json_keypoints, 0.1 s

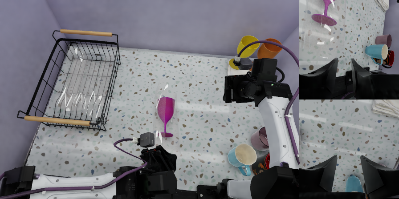R 359 -337 182, 54 6 -84, 10 -99 0, 56. L 126 -84 147, 73 -40 -56, 7 -77 63, 30. Camera 5 -14 867, 44 1 -90, 1 -100 0
{"right": {"points": [294.0, -344.2, 283.2, 354.9, -299.8, 182.4, 362.5, -375.2, 182.3]}, "left": {"points": [39.0, -35.8, 214.6, 127.7, -102.7, 163.0, 124.4, -64.5, 131.5]}}

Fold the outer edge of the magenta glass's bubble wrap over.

{"right": {"points": [293.9, -344.2, 283.2, 354.9, -299.8, 182.5, 362.6, -375.2, 182.4]}, "left": {"points": [50.5, -50.6, 214.2, 131.9, -85.3, 132.6, 129.9, -66.8, 125.2]}}
